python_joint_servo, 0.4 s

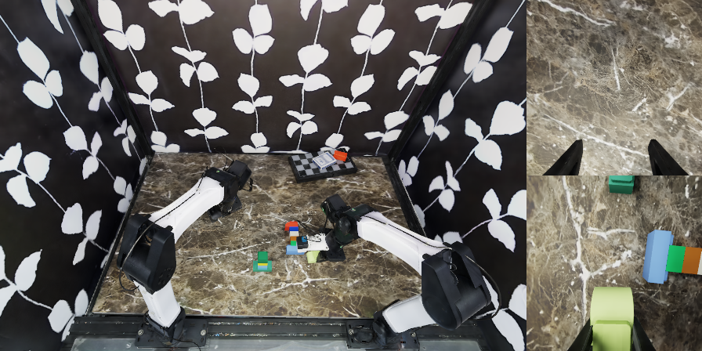R joints 28 85 54 -52 -19 -68, 210 -137 87, -7 33 -94, 100 9 -4, 30. L joints -28 101 83 -65 -19 -60, 337 186 148, 26 21 -94, 55 -83 -4, 60. Camera -125 52 898, 64 -1 -77, 0 -100 1
right.servo_j([0.485, 1.492, 0.937, -0.916, -0.330, -1.178])
right.gripper.move(0.030)
left.servo_j([-0.491, 1.758, 1.456, -1.126, -0.327, -1.042])
left.gripper.move(0.060)

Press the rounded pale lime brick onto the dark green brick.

right.servo_j([0.860, 1.662, 1.329, -1.003, -0.216, -0.678])
right.gripper.move(0.000)
